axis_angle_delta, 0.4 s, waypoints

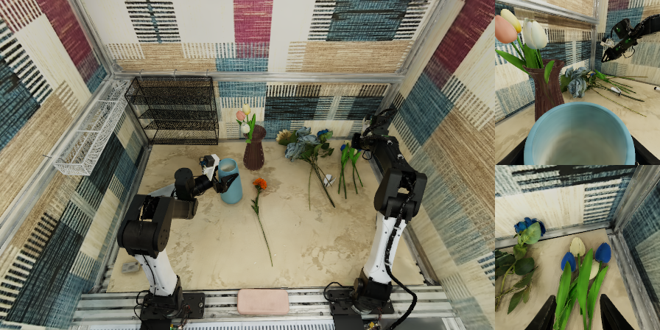R 608 -449 133, 70 -13 -70, -21 -98 -3, 43. L 423 126 189, 57 -82 0, -82 -57 1, 77. Camera -115 65 884, 62 -1 -78, -2 -100 0

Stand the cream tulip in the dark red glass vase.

right position: -0.3 -0.3 -2.8; rotation: -0.03 0.99 0.10 5.8; gripper: 4.3
left position: 0.0 0.0 0.0; rotation: 0.40 -0.75 0.52 0.1; gripper: 3.5
